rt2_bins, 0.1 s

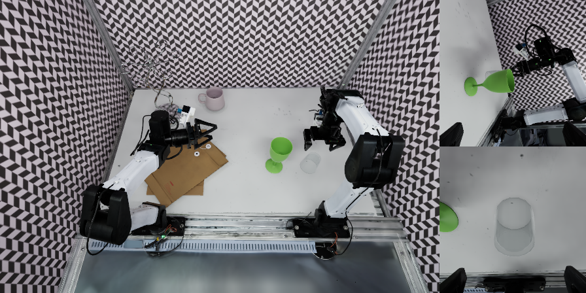R 276 -315 135, -13 1 -99, -3 -100 0, 92. L 274 103 240, 29 -94 -16, -21 -23 95, 93. Camera -197 48 895, 53 3 -85, 2 -100 -2

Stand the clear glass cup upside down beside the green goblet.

1 128 128 128 128 128 128 1 128 128 128 128 128 128 1
